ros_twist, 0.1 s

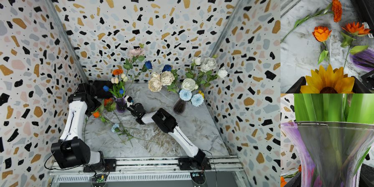R 431 202 149, 53 78 33, 82 -57 1, 75. L 300 358 209, 34 7 -94, 74 -63 23, 63. Camera -130 61 881, 64 -2 -76, -2 -100 1

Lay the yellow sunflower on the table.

right_twist: {linear: {x: 0.000, y: 0.000, z: 0.000}, angular: {x: 0.00, y: 0.00, z: 0.00}}
right_gripper: {position: 0.069}
left_twist: {linear: {x: 0.024, y: 0.019, z: -0.139}, angular: {x: -0.27, y: 0.36, z: 0.11}}
left_gripper: {position: 0.057}
